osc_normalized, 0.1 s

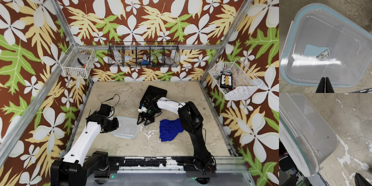R 253 56 56, -45 59 -67, 23 -65 -73, 84. L 207 229 109, 22 -30 -93, 23 -91 35, 0. Camera -104 63 864, 63 1 -78, 0 -100 -1

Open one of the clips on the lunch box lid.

[-0.042, -0.017, -0.022, 0.147, -0.042, 0.104, -0.81, 0.020, -0.043, 0.000, -0.053, 0.033, 0.088, 1.00]
